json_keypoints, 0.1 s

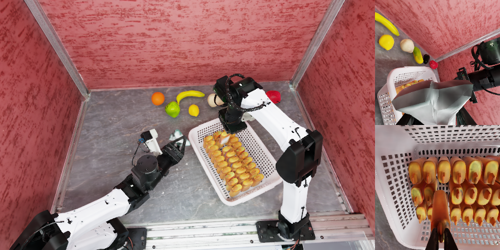R 341 -126 173, 5 2 -100, -93 -36 -6, 5. L 276 62 223, 82 -57 -9, -21 -44 87, 41. Camera -107 44 890, 56 -1 -83, -5 -100 -2
{"right": {"points": [334.9, -128.1, 292.3, 353.1, -121.4, 173.3, 329.8, -130.4, 171.8]}, "left": {"points": [177.9, 130.7, 233.6, 269.6, 49.2, 249.5, 282.4, 75.7, 196.4]}}

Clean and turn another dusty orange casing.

{"right": {"points": [296.2, -135.7, 352.1, 332.1, -116.4, 238.8, 314.4, -124.1, 233.6]}, "left": {"points": [177.9, 130.7, 233.7, 270.8, 51.5, 244.8, 281.2, 73.4, 201.1]}}
